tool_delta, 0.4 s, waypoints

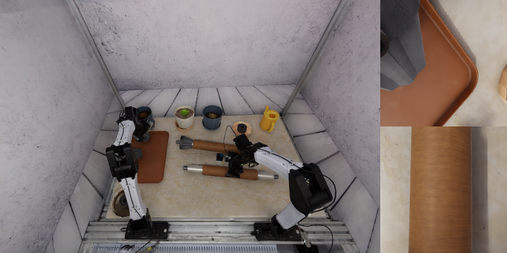R 160 841 409, -48 88 7, 13 -1 99, 82. L -304 805 647, 24 87 42, 57 -48 67, 87. Camera 924, -4 76 65, 100 5 0

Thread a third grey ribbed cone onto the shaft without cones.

R501501500500501500501 L519470473511507475501
